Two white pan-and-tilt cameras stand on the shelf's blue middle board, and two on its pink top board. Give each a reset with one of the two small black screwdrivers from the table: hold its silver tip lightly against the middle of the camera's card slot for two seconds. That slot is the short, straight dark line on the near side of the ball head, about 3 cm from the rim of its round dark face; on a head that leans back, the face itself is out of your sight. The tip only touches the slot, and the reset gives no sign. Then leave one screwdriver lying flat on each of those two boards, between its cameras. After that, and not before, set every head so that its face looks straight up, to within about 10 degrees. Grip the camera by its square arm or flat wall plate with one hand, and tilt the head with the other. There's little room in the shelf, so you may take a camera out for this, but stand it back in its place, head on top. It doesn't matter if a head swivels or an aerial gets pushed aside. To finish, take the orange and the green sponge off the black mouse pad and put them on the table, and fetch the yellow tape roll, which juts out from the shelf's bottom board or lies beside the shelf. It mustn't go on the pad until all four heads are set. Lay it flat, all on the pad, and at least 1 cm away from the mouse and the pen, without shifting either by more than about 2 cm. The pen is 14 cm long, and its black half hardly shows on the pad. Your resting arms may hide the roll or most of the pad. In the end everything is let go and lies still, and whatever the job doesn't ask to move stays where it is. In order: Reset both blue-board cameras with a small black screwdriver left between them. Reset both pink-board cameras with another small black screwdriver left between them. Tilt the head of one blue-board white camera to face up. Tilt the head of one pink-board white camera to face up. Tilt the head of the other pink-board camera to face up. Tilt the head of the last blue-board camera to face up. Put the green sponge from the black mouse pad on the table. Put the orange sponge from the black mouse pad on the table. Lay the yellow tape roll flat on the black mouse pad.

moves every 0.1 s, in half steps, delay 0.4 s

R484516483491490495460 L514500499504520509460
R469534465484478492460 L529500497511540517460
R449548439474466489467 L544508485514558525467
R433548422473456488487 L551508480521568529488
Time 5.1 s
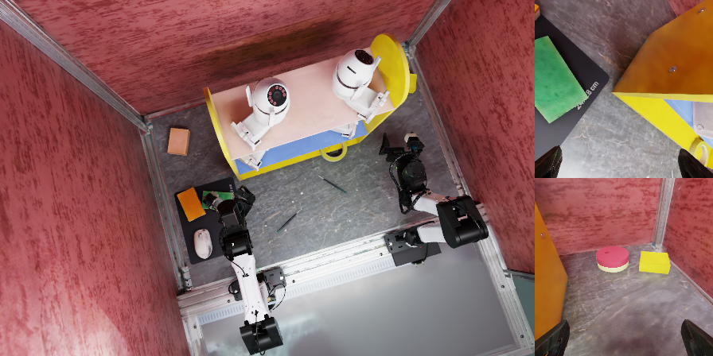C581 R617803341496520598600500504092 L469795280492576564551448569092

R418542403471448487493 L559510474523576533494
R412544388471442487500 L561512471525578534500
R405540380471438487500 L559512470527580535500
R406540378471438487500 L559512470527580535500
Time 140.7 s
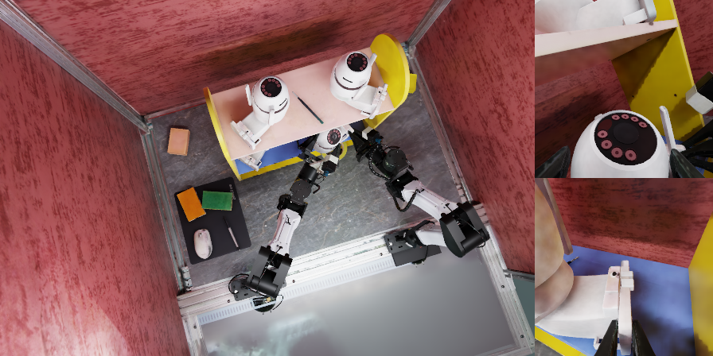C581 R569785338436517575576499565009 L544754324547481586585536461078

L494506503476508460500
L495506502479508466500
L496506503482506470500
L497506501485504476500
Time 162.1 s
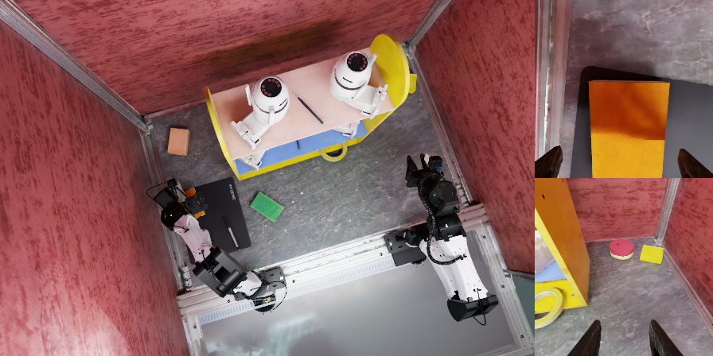C581 R621780314487534593599498515038 L420823275488596524590501543091

L515524492496500495500
L515522492496500495500
L515520492496500495500
L517520493496500495500
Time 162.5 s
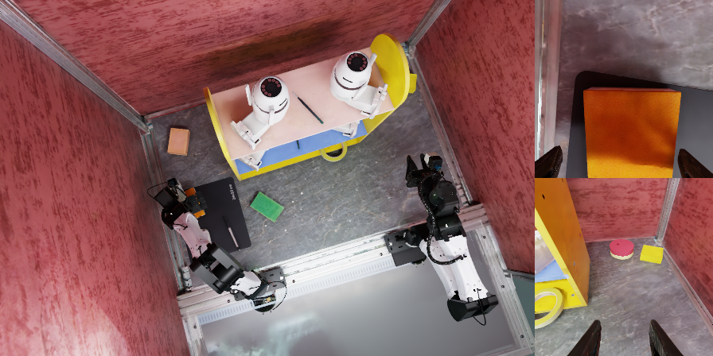C581 R621780314487534593599498515038 L419826276488597523590501543091

L515518492496500495495
L512512495497498496495
L504506497498498499490
L501502498498498499490
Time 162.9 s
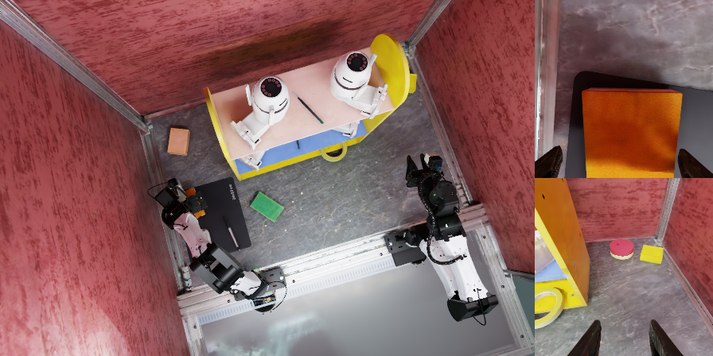C581 R621780314487534593599498515038 L420827275488597523590501543091

L500500500500500500490
L498500499500500500490
L498498499500500500490
L498498499500500500490
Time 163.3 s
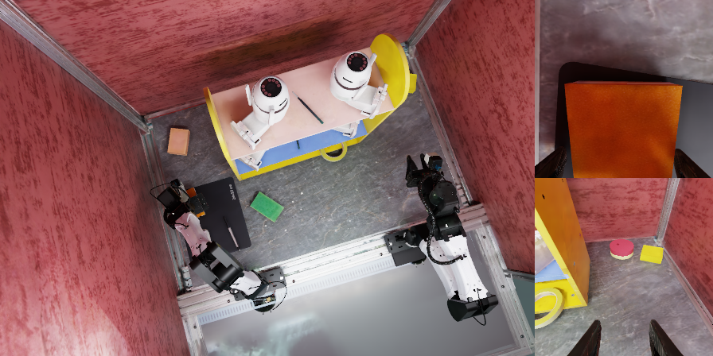C581 R621780314487534593599498515038 L421829275490597522590500543081

L498498499500500500490
L498498499500500500493
hold
hold
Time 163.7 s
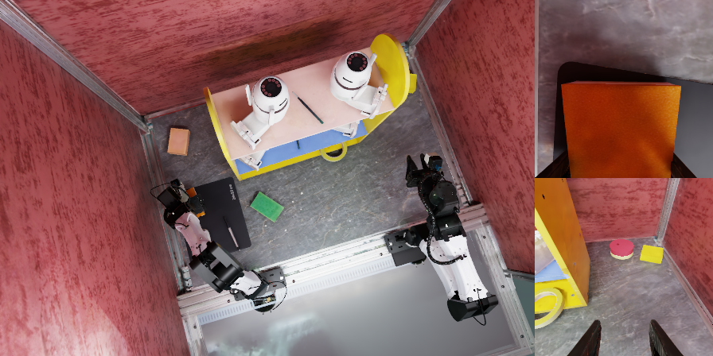C581 R621780314487534593599498515038 L422829275490597522590500543067

hold
hold
hold
hold
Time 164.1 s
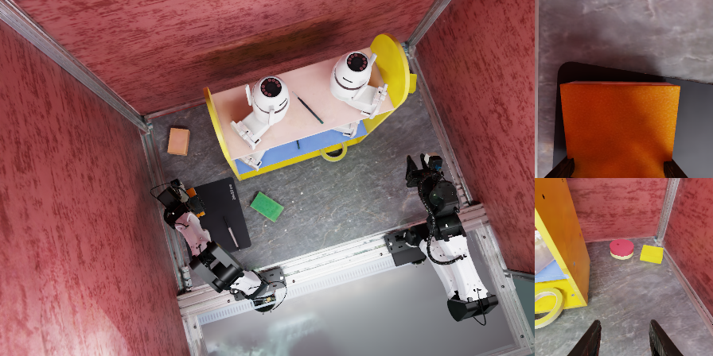C581 R621780314487534593599498515038 L422829275490597522590500543059

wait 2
L513484489494500495500
L524468476489500490500
L521432482492502494500
L513400493500504500500
L546380490504512505500
L586378482504520505500
L631398465500528500500
L655424450495530497500
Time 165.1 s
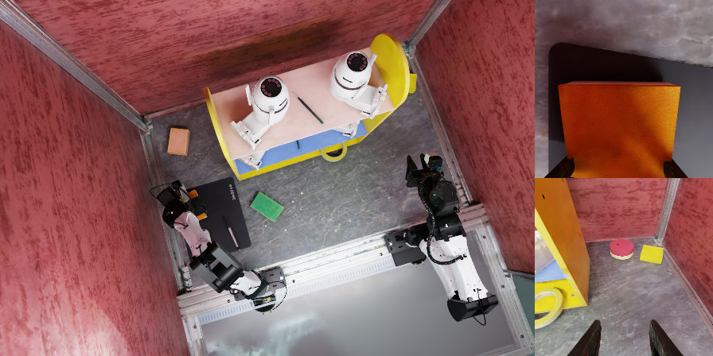C581 R621780314487534593599498515038 L424827272495598517590497543059

L658444441492530494500
L653446441491528495500
L644444449496524498500
L639442456499522502500
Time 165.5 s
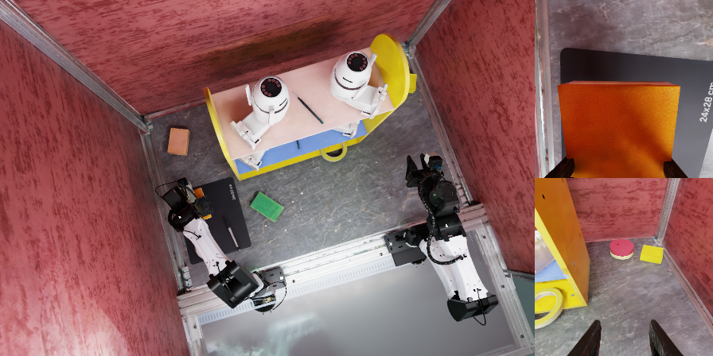C581 R621780314487534593599498515038 L435808272493597522594499535059

L638454473504524502500
L639466490505524503500
L646494511506530501500
L646512527508532502500
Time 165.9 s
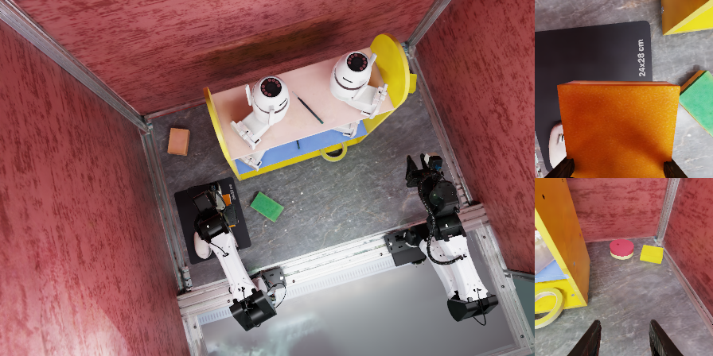C581 R621780314487534593599498515038 L460798266497597523599499517059

L639538541506532501500
L631552556508530502500
L624568565505528503500
L624572570506530501500
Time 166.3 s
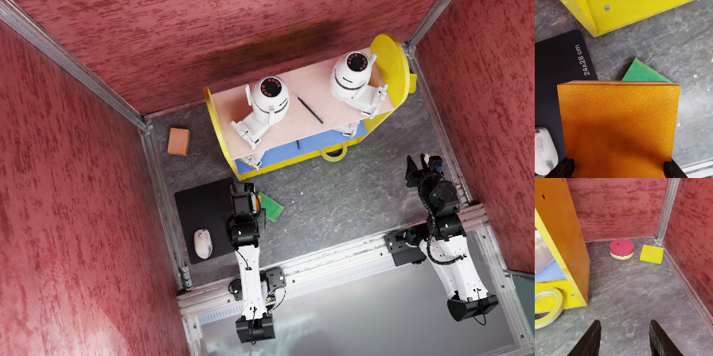C581 R621780314487534593599498515038 L485792267503596527600499495059

L620568572509528500500
L621562575512528499500
L611552577514524499500
L599542577518520496500
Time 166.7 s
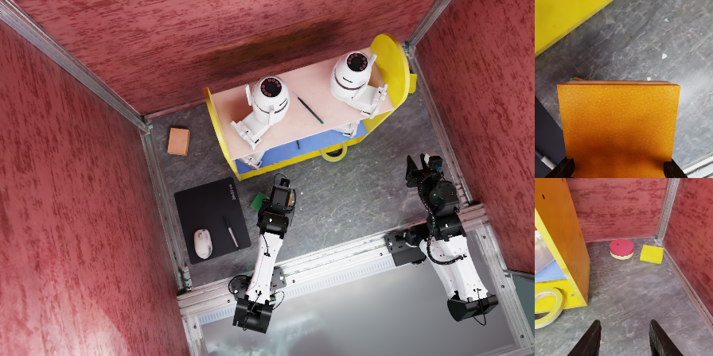C581 R621780314487534593599498515038 L509801272508597523596498472059

L564544559518512496500
L536548539513506498500
L515546524510502498500
L503550511506500501500
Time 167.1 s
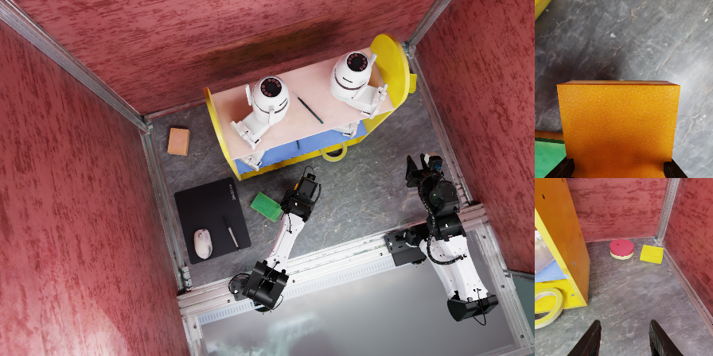C581 R621780314487534593599498515038 L527815279511598518590498456059

L498548499503500504500
L496540498503500504500
L499526502
L499514502
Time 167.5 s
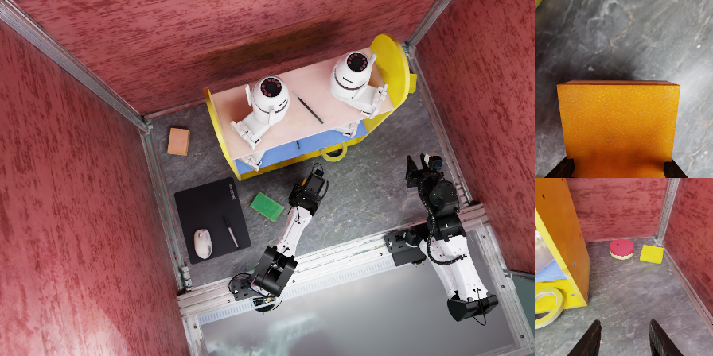C581 R621780314487534593599498515038 L533823284513597520588498453059

L501508503
L499506502
L498506499
L498508499
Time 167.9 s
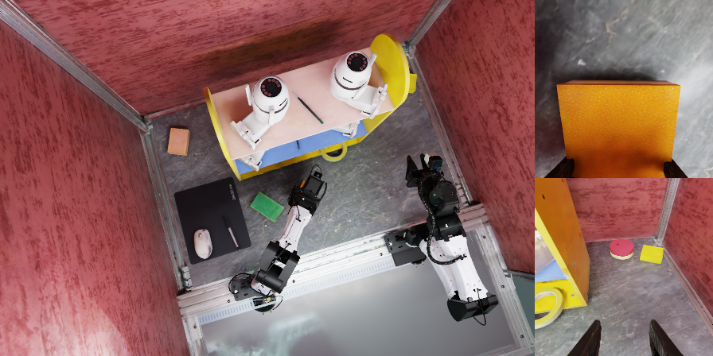C581 R621780314487534593599498515038 L533828283512597519588498453059

L498506499
hold
hold
hold
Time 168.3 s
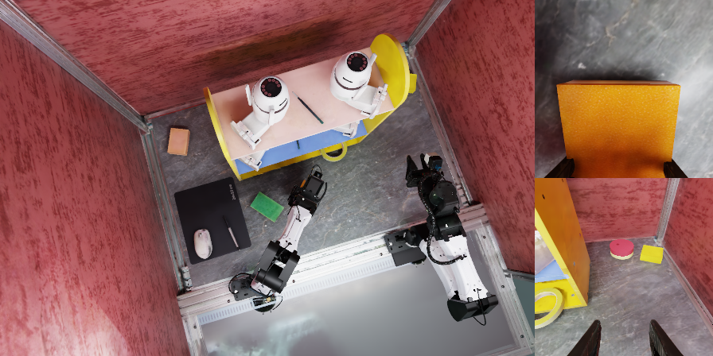C581 R621780314487534593599498515038 L533829284512597520588499453058

hold
hold
hold
L499500497498500499526
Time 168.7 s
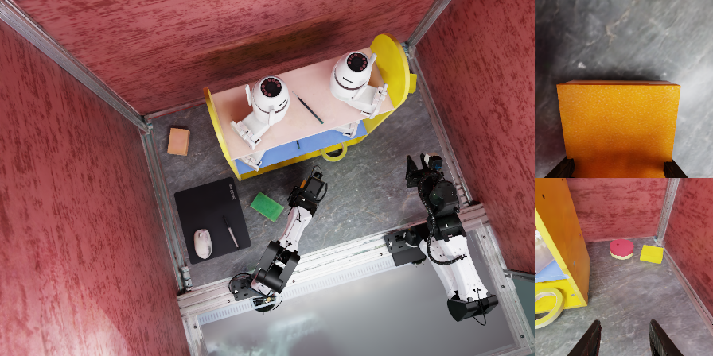C581 R621780314487534593599498515038 L533829284511597521588500453058

L499500497498500499526
L501500498498500499515
hold
hold
hold
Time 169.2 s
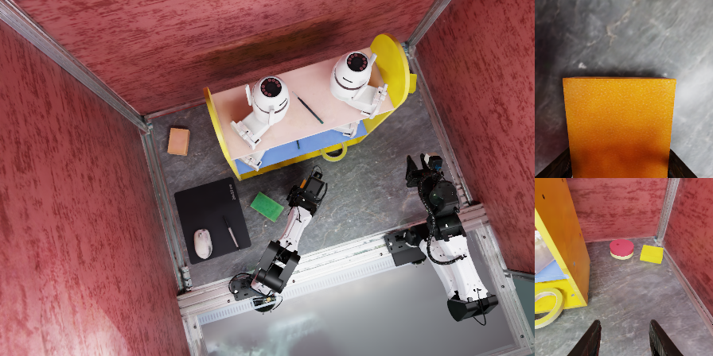C581 R621780314487534593599498515038 L533829284511597522588500453076

L490484481490502506500
L478470464483504511500
L485428476490514515500
L499386502504524514500
L533370527516546517500
L557376534520564522500
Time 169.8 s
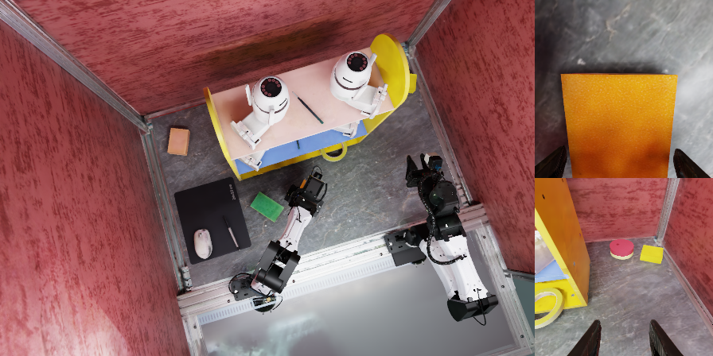C581 R621780314487534593599498515038 L532829282510598519588500453084

L571406537519576528500
L568436538516580533500
L560472554513578539460
L557486568514578537460
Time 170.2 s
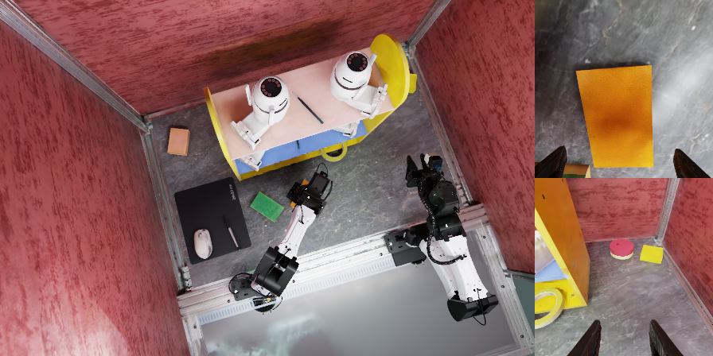C581 R621780314487534593599498515038 L535816283507598519581505442084

L550502585515572535479
L545514591515568533500
L537520585512558529500
L530522577512550524500
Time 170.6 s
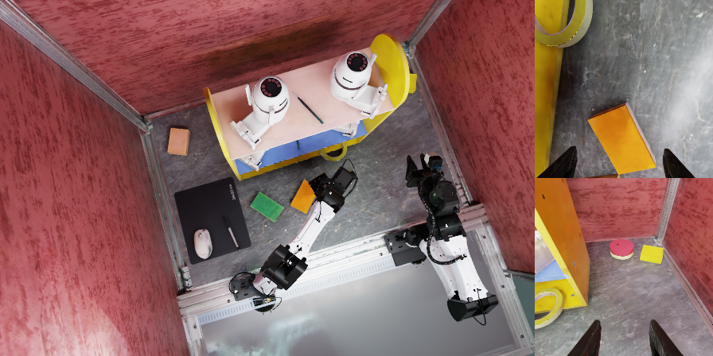C581 R621780314487534593599498515038 L549807292504597526552520417056

L521512563510540519500
L517504554509532516500
L513496548511524510500
L510496541510518507500
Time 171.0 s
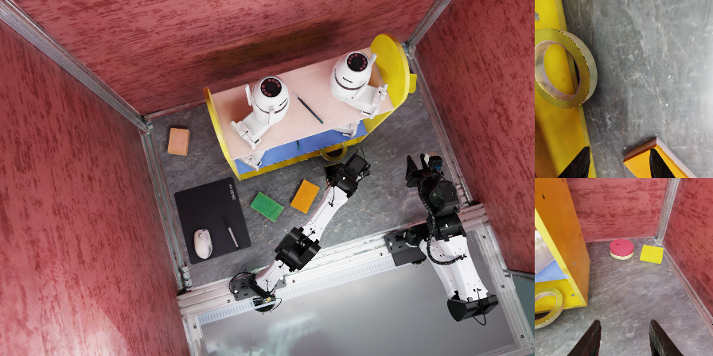C581 R621780314487534593599498515038 L558812305500596530522529407045

L503494529508512506500
L501488523507506504500
L500484518505504503500
L499482515506502501500
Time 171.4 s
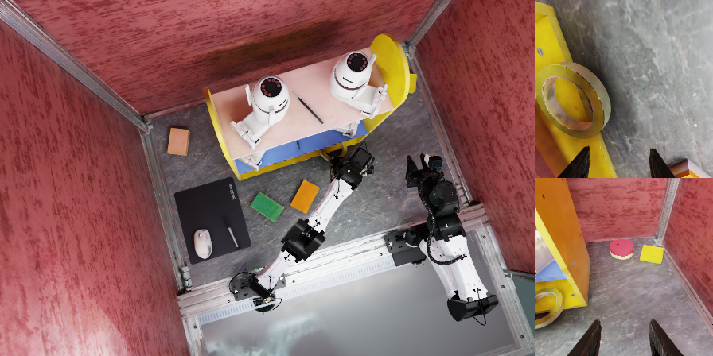C581 R621780314487534593599498515038 L562816312499595532505532405045

L498484512
L496488512
L497488510
L498488508
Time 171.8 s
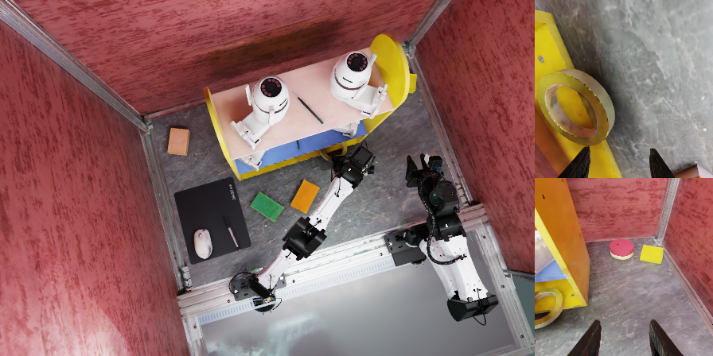C581 R621780314487534593599498515038 L563817314499594533501533406045

L499492506
L498494504
L498494504
L498496504
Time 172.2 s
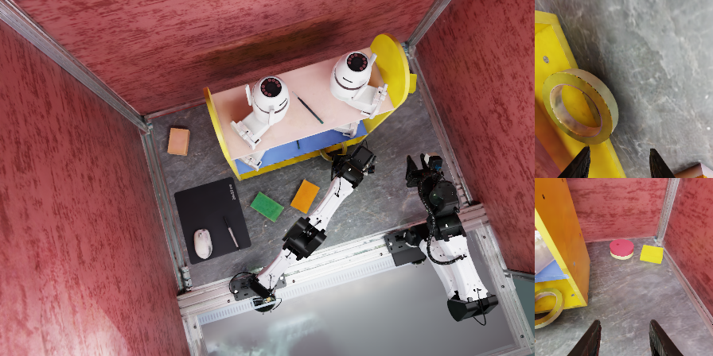C581 R621780314487534593599498515038 L563816314498594534500534406045

L501496503
L501496503
L502496501
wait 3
L502510513
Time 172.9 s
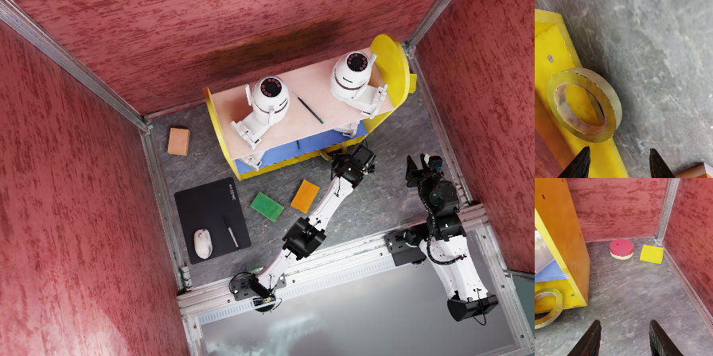C581 R621780314487534593599498515038 L562815315498594535500535406045

L503522524504502497500
L501538532
L498560530498500499500
L499570524
L502566517
L505550512497502501500
L508538511
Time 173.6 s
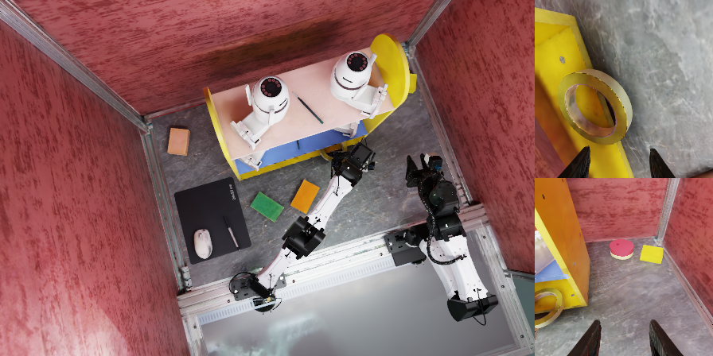C581 R621780314487534593599498515038 L562816318500593538501538407045

L508528506
L504524505
L505518503
L504516502
